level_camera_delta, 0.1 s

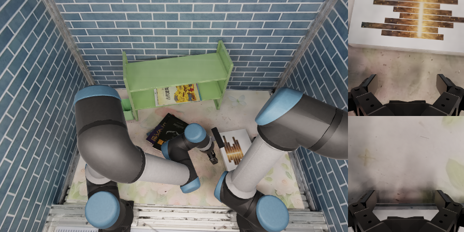R 422 984 401, 18 98 3, 17 0 -99, 85. L 177 945 407, 38 92 11, 26 0 -97, 85. Camera 1000, -1 83 55, 100 2 0

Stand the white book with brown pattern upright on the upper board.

R500500500500500500501 L515515477500504497500
